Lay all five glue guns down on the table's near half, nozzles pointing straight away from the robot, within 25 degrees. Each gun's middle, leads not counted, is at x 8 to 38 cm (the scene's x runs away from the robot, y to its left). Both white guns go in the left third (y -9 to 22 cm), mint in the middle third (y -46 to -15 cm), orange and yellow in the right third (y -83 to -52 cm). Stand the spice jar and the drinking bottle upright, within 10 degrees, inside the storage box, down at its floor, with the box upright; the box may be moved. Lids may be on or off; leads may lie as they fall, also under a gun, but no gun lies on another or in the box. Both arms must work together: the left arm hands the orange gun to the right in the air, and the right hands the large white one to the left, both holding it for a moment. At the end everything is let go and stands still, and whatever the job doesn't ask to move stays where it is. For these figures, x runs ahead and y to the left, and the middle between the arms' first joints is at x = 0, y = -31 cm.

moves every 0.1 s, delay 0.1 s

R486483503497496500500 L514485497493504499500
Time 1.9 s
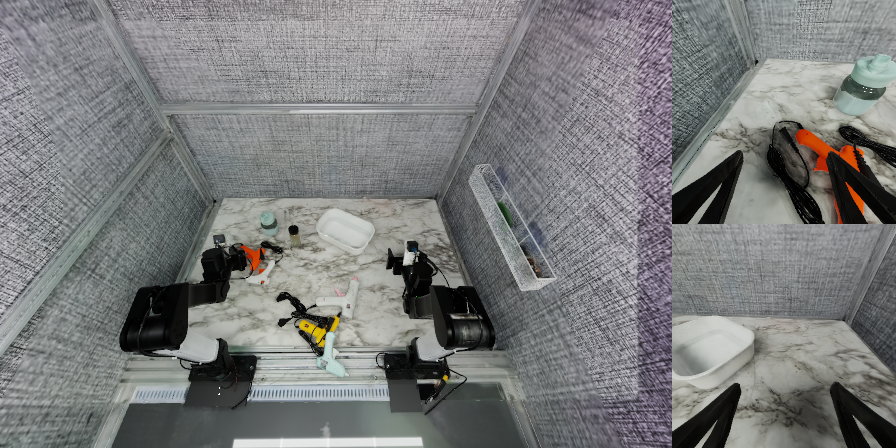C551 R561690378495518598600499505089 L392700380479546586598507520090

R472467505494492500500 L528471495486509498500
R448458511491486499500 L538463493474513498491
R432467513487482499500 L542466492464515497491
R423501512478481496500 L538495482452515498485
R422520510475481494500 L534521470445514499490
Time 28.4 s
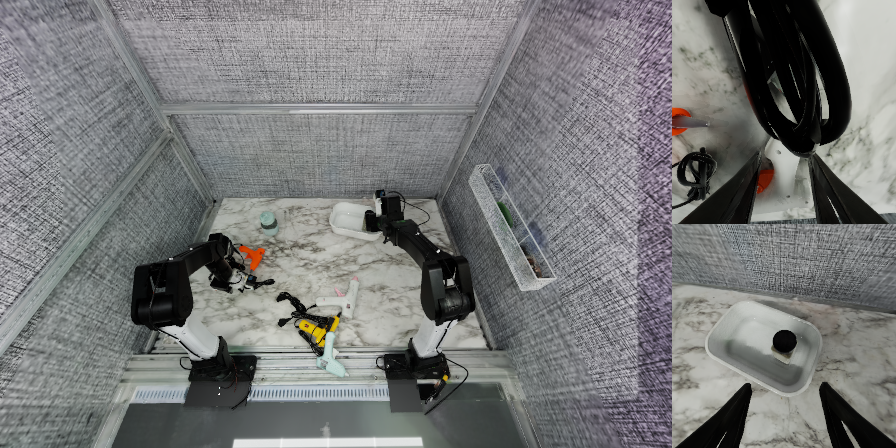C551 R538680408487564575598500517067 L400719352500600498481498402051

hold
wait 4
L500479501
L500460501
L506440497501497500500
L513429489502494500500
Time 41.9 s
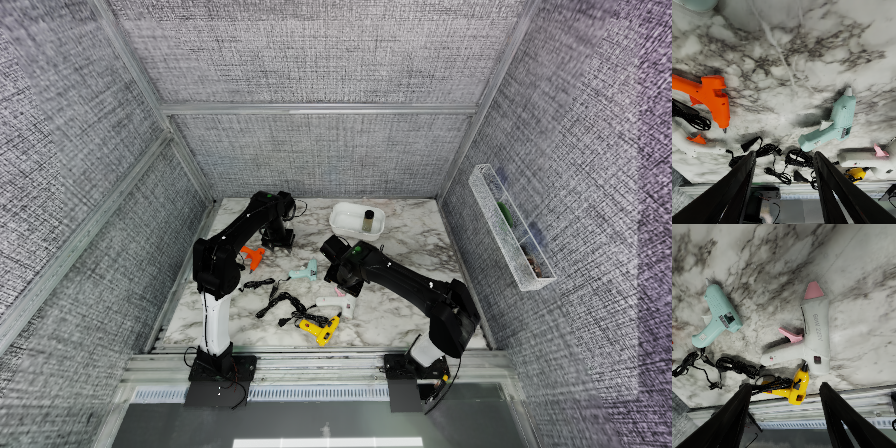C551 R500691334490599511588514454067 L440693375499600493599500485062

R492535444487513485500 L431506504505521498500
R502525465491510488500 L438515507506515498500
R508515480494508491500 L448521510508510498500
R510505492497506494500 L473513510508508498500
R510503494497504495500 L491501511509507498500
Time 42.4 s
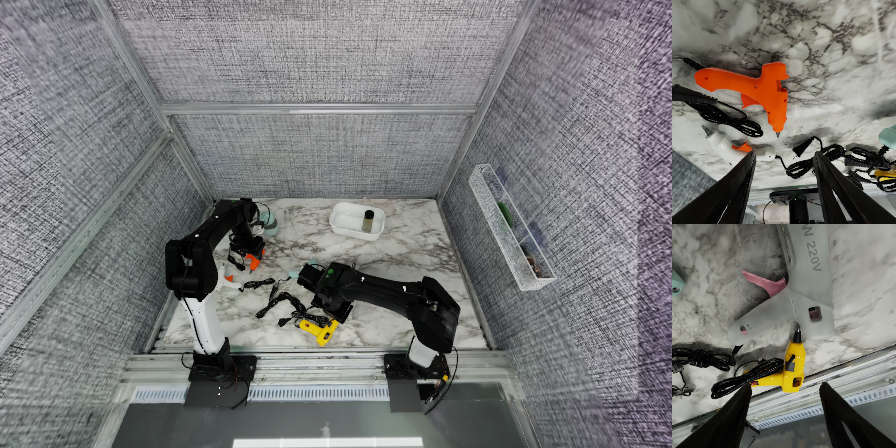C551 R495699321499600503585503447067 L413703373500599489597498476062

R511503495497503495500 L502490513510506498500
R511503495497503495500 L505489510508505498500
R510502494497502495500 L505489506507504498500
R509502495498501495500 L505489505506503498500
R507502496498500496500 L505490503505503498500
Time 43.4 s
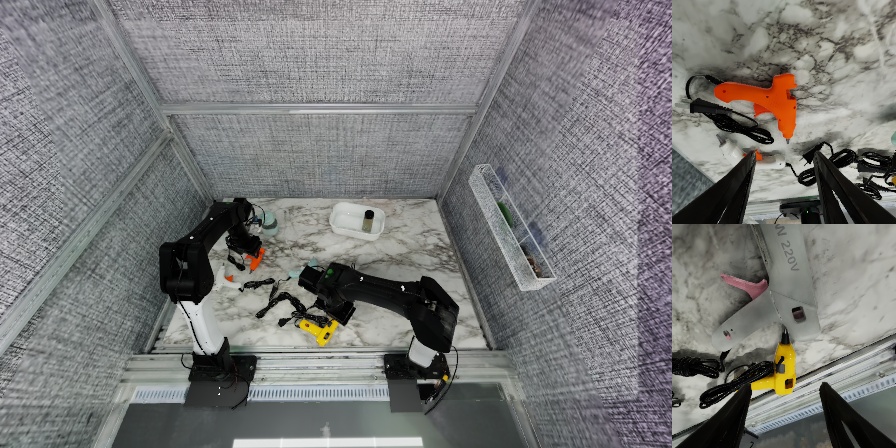C551 R498700319504600500583497444067 L414700376500600498595499470062

R499499501
R499499501
R499499501
R498499501
R499499501
R499499501
R499499501
R499499501
R499499501
R499499501
R499499501
hold
R499499501
R499514499501501501500 L500517498500498500500
R499529498501503502500 L501532496500497500500
R501543498501503501500 L501546496499497500500
R500548499501503501500 L501549499
R495541502501503502500 L501542505502498500500
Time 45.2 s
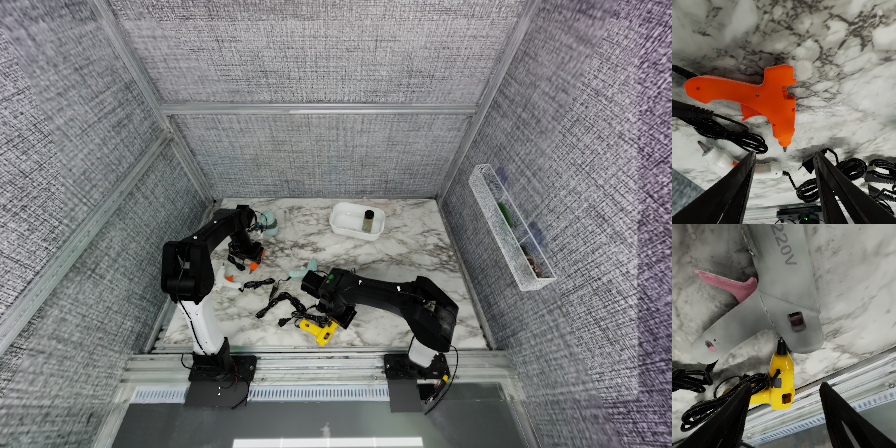C551 R500711318505600499582496444067 L414713373500600495596498472062

R494533503502502503500 L501534507503498500500
R494520502502502503500 L501520507504498500500
R496511501501502502500 L500511505503498500500
R498507500 L500506502
R501506499 L499505500
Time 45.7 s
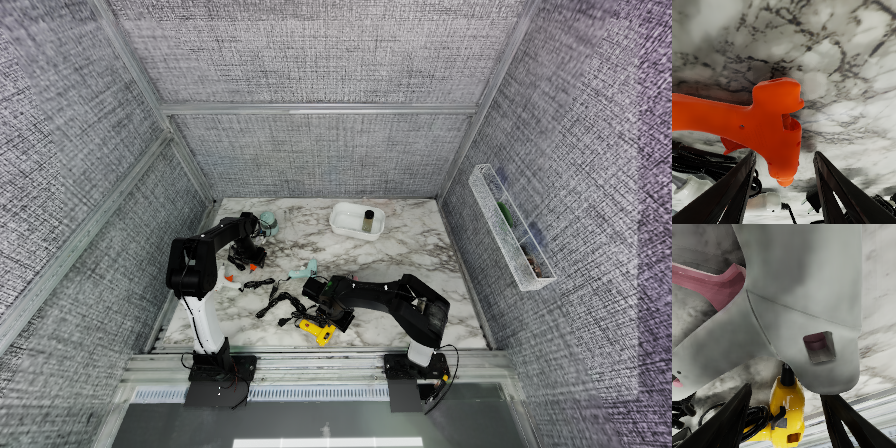C551 R498716319502600501582499443067 L414718375500600497596499473062

R501506498 L499505498
R502505498 L499505498
R503505497 L499505498
R503504497 L499503499
R502502498
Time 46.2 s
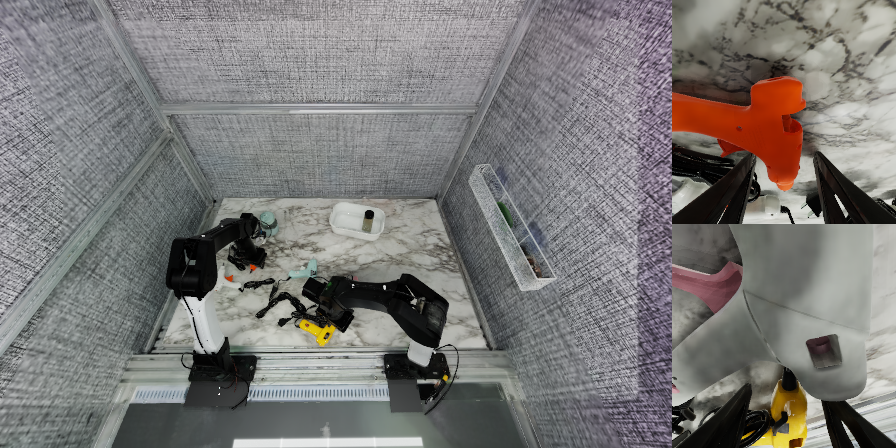C551 R498717319502600501581499442067 L414719375500600497596499473062

hold
hold
hold
R500500499500500500460 L500501499500501500460
R500500499500500500460 L500501499500501500460
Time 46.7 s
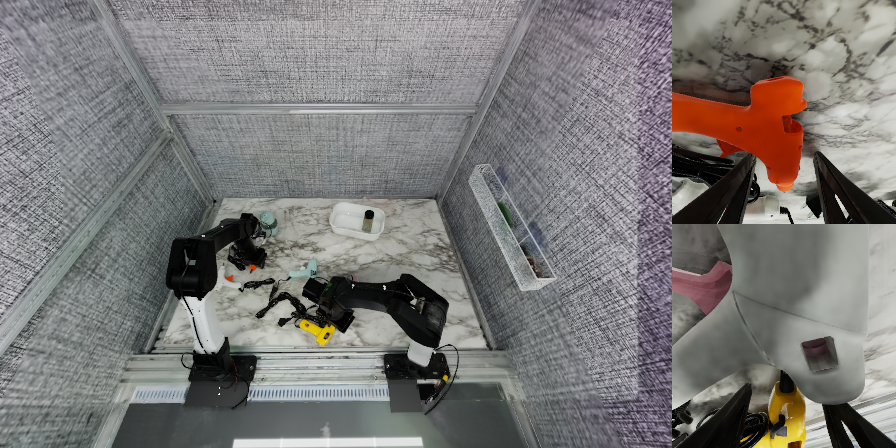C551 R498718319502600501581499442048 L414719375500600497596499474044

R500500499500500500460 L500500500500501500460
R500500499500500500468 L500500500500501500469
R500500499500500500469 L500500500500501500469
R500500500500500500469 L500500500500500500469
hold
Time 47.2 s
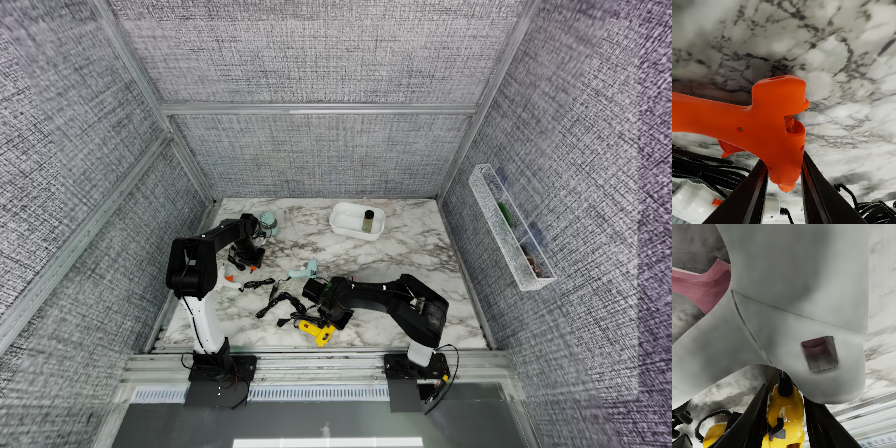C551 R498718319502600501581499441032 L414719375500600498596499474032

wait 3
R501482500 L500482500
R501464500 L500465500
R505441505500495500490 L505444499505497497490
R506422513501492502490 L510426500510493495490
R514411521501486503490 L521412495519486488490
R524410524501483501490 L530405494525481482490
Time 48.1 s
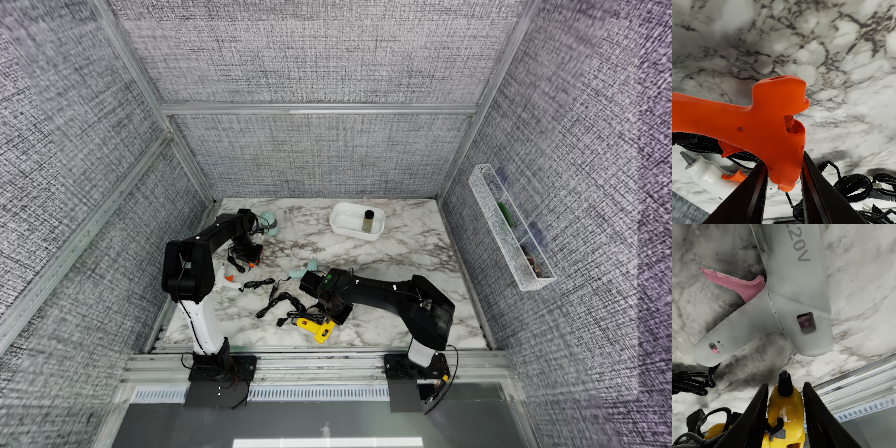C551 R498697323501600502585500447032 L417702373506600506598496480032

R533413525501480500490 L537405491527478475490
R536414522502478500490 L540412488525478470490
R542421528507477503490 L543418490521480464490
R547428535513476507490 L546419492520483460490
R556449545512477504490 L552419491517488456490
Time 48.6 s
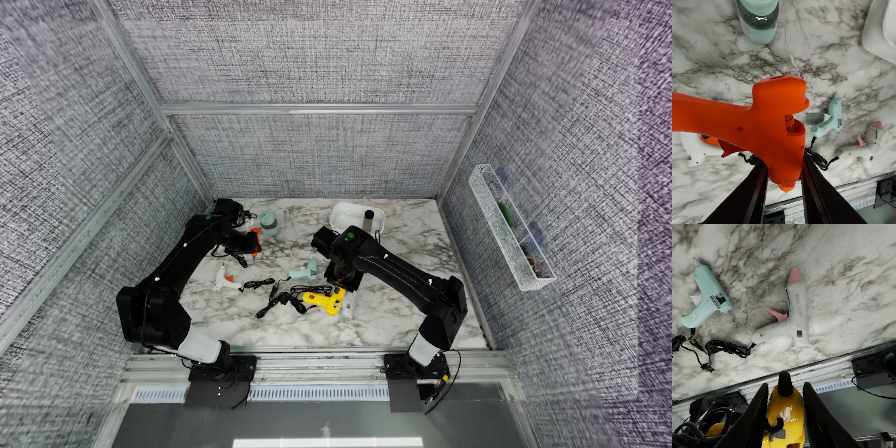C551 R507671336496600507593506464032 L429675367530589534595468499032

R557464553510478500490 L558418488515493453490
R555484558504478496490 L565421485511500450490
R551498561500477493490 L570423482508505448490
R551514557496477493490 L574427478504512448490
R553520552495477494490 L576428475501517448490
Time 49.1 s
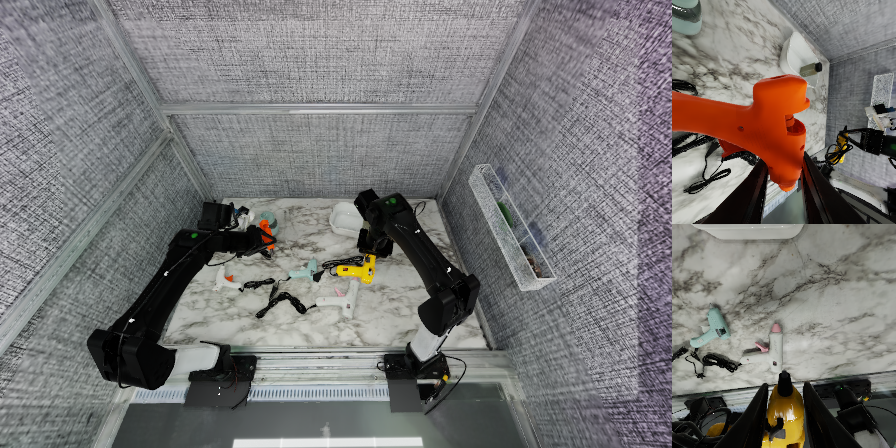C551 R532669362500600507599501483032 L456655359574555539559420501032

R553527541495479497490 L577426473498522449490
R552532533495482499490 L576424471497526451490
R548540523498486501490 L570424470497528456490
R545549516501489501490 L563427471496529460490
R543554512503492502490 L539440479500520471490
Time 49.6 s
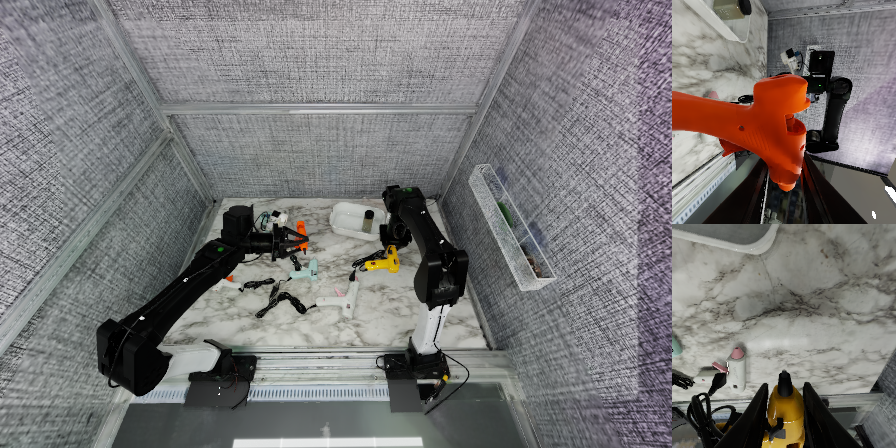C551 R552685370503600496600497495032 L484642351598518512517402507032

R542552516506493502490 L517451485505512480490
R537547520509495502490 L502458489509506487490
R533546522509495502490 L497465493510503490490
R522542520508496501490 L497471494510502493490
R513536517507496501490 L497474495510502494490
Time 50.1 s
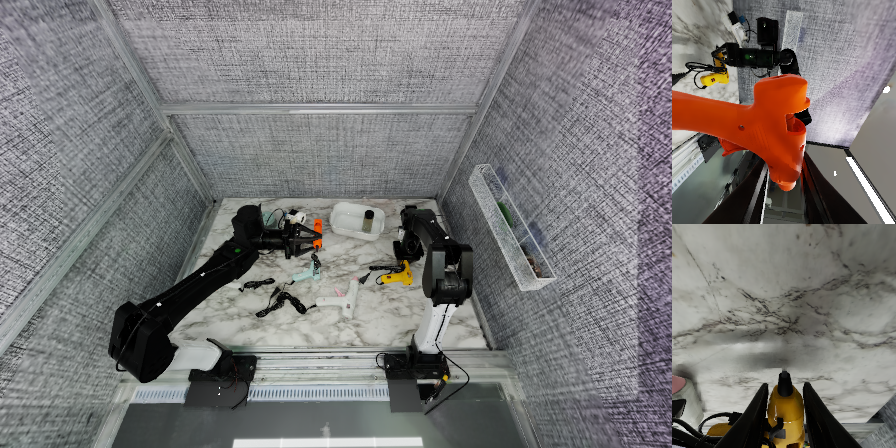C551 R566708370502600495600498499032 L490636348600505502505401510032

R507529515507497501490 L497478496509501495490
R504524514507498501490 L497480496509500496490
R504515512505499501490 L497483497507500497490
R503507510504499501490 L498487498505500498490
R503500509504499501490 L499492500503499499490
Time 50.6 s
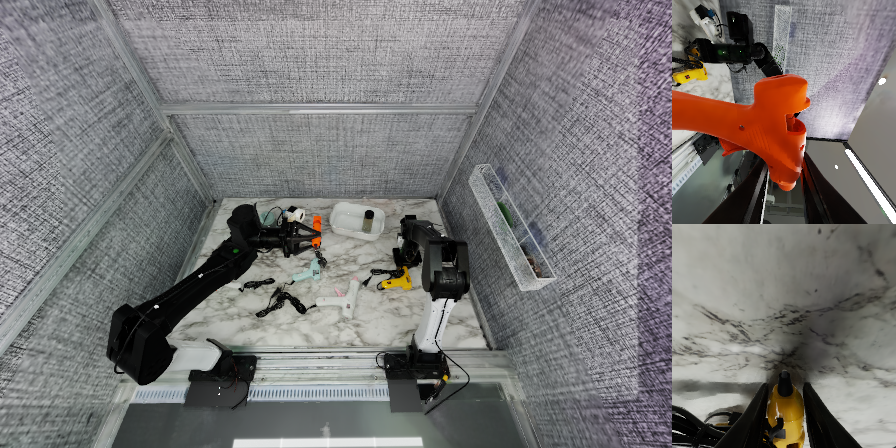C551 R566718372502600498600498501032 L489631347600501501501400503032

R503498508504499501490 L500497501
R503498506503500501490
R503497506503500501490
R503497506503500501490
R503497506503500501490
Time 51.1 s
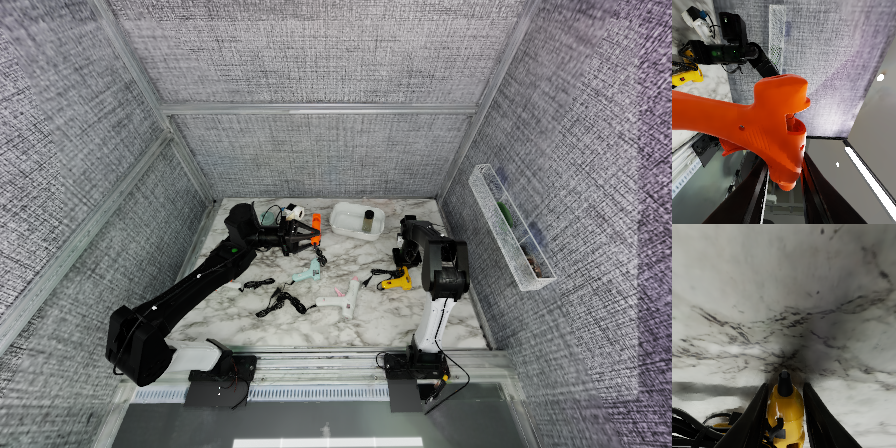C551 R566718372502600498600498501032 L489630347600500501500400502032

R503497506
R503497506
R503498506
R502498506
R502498506
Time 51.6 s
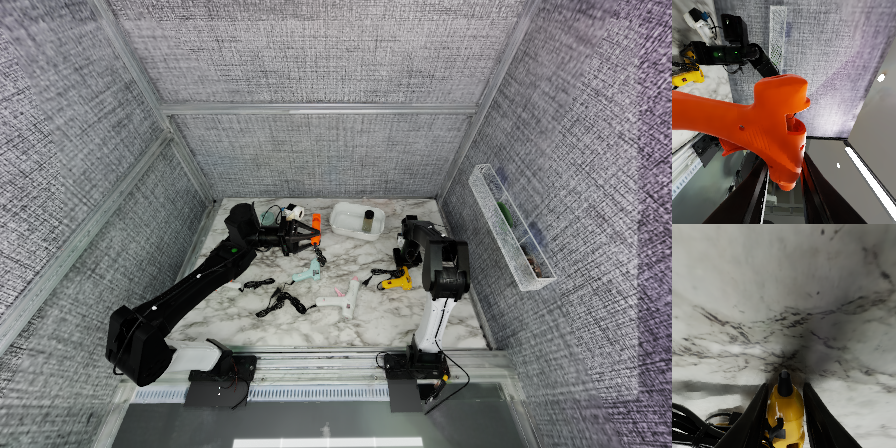C551 R567718372500600498600500501032 L489630347600501501501400502032

R502498505
R502498505
R501498504
hold
R499498499
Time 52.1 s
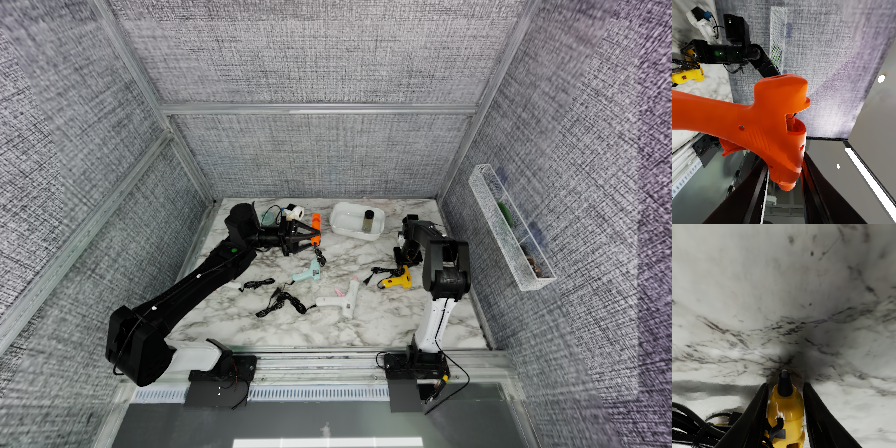C551 R567718374501600501600499501032 L489630347600501502501400502032

R499498499
R499498499499500500527
R499498499499500500527
R499498498499500500524
R499499497
R499500496
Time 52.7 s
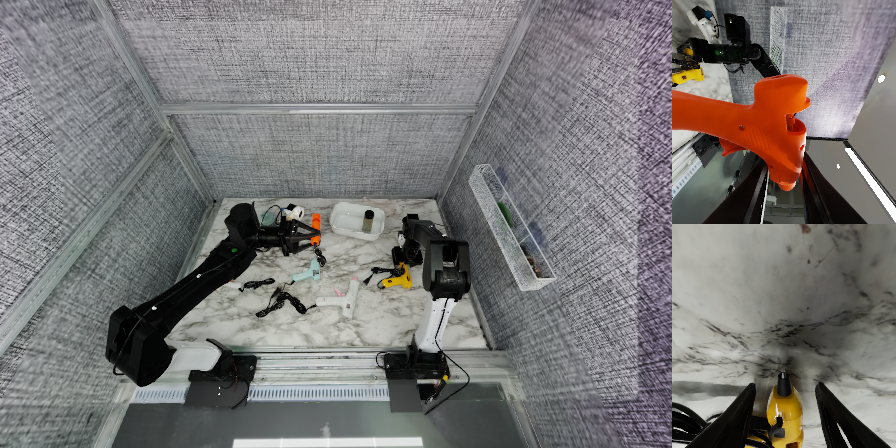C551 R567717375501600502600499501058 L489630347600501502501400502032

R499500497
R499500498
R499500498
R499480497
R499460497
R491441497506496504500
R482431493512493507500
R471437487518488511500
R461448486521484515500
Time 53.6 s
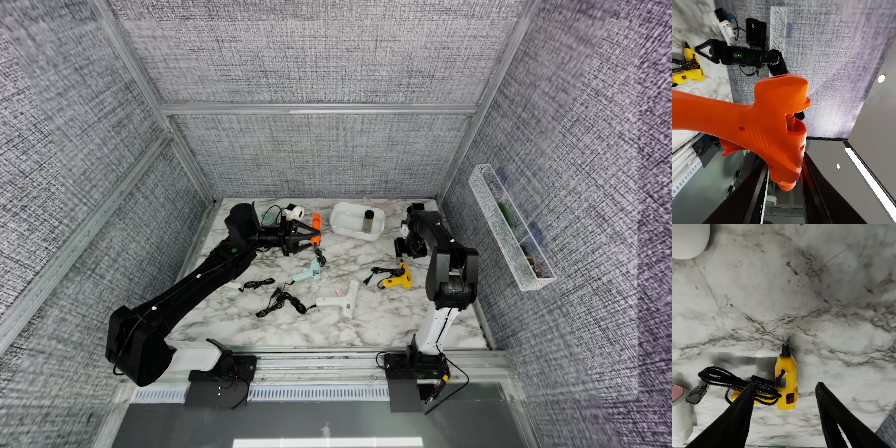C551 R566695375498599515600501504058 L489630347600501502501400502032

R450459485525477520500
R443463490529473524500
R441462496533469526500
R439458501536466527500
R438457502537464528500
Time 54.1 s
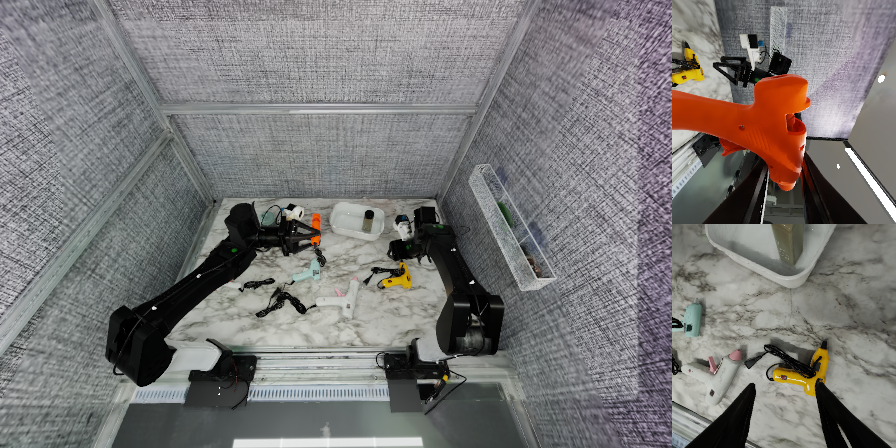C551 R549679367467585541592520534058 L489630347600501502501400502032

R437456501537462528500
R437454499538460528500
R438451496538459528500
R439449493539458528500
R440447490539458527500
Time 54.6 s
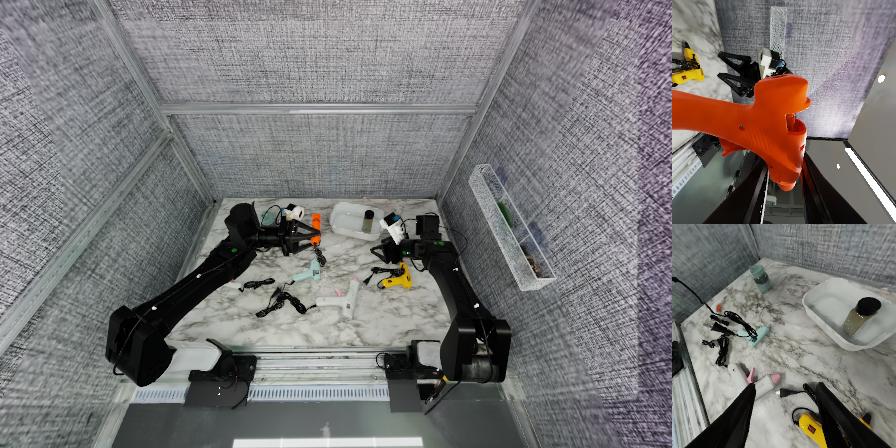C551 R529666366426550545561523575058 L489630347600501502501400502032

R442447487539457527500
R444448485539457527500
R449454484537459525500
R453457482535461523500
R470466484526472516500
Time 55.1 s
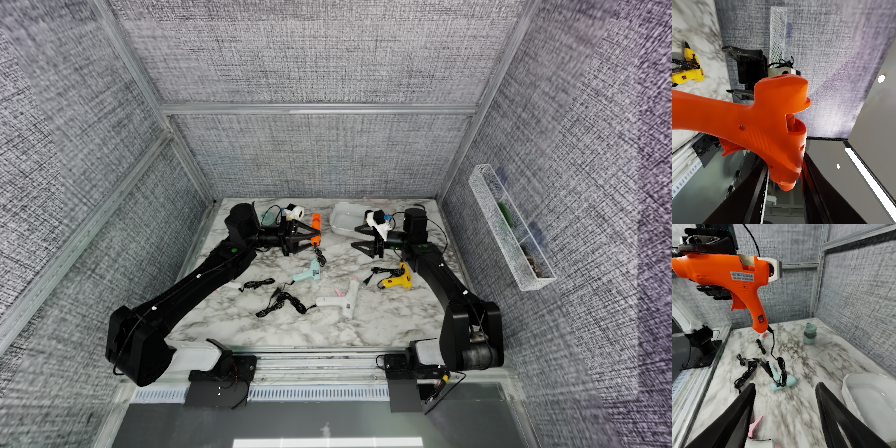C551 R508649363401506514514497599058 L489630347600501502501400502032

R483476486519481510500
R492486487512488506500
R496495489507493503500
R497502492503495501500
R497507495500496500500
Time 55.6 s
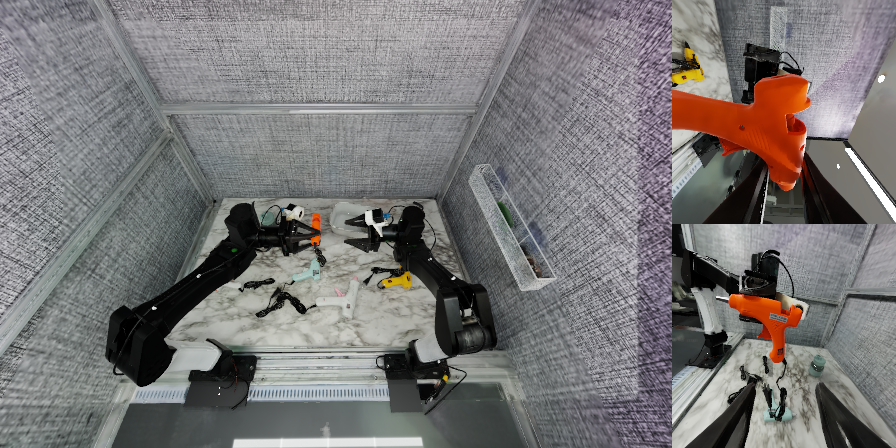C551 R506642361400498503504483599058 L489630347600501502501400502032

R497508496499497500500
R498508498
R499506499
R499502500
hold
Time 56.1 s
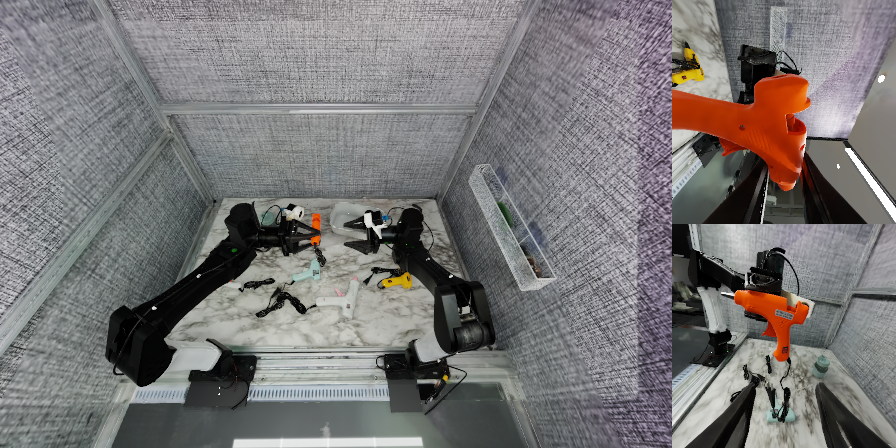C551 R505644360400498500501484599058 L489630347600501502501400502032

hold
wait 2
R482502501
R464504501499499500500
R449504502
R446501507
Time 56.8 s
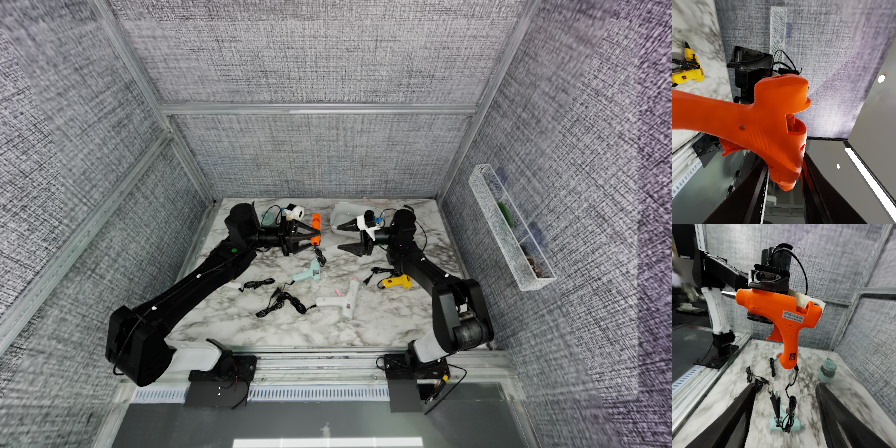C551 R495646357400498494495486599058 L489630347600501502501400502032

R457496511502506500500
R467494513503507500500
R483495514502507500500
R493495513502506500500
R498496511502505500500
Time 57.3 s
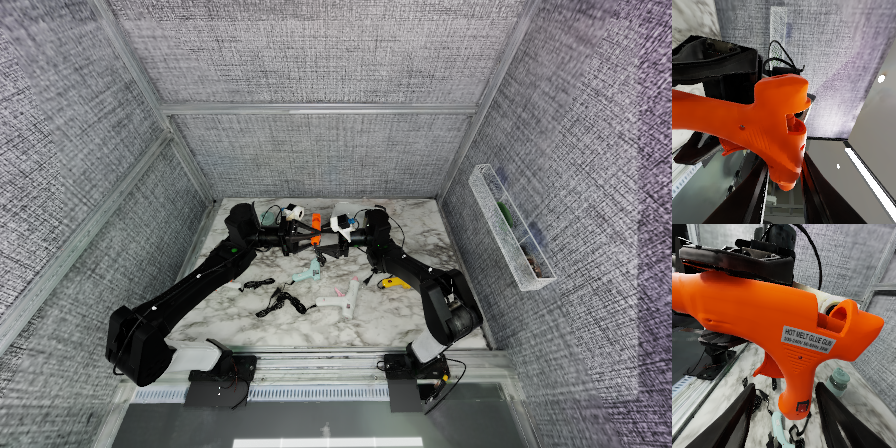C551 R483647357400499497497487599058 L489630347600501502501400502032

R499495508502504500500
R499494507503503500500
R499494506503503501500
R500494505502502501500
R500497503
